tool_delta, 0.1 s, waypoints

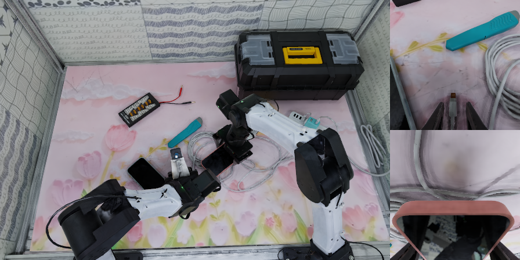R 96 873 344, -20 97 -17, 63 -1 -78, 73. L -64 894 296, -20 67 71, 97 1 26, 25. Camera 921, -1 90 44, 100 1 0

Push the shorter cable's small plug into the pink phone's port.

R501500500500500500485 L488499505500500499499
